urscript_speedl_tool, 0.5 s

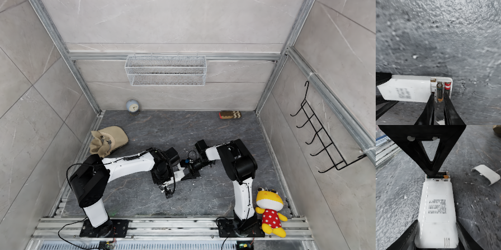R -28 878 380, -81 50 -29, -35 -1 94, 53. L -112 849 337, 4 100 2, -93 5 -36, 14. Camera 893, 1 77 64, 100 -1 0

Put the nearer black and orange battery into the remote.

speedl(in_tool([0.000, 0.000, 0.000, 0.00, 0.00, 0.00]), a=5) # right
rq_move(146) # right
speedl(in_tool([-0.001, 0.000, -0.002, 0.00, 0.00, 0.00]), a=5) # left
rq_move(216) # left
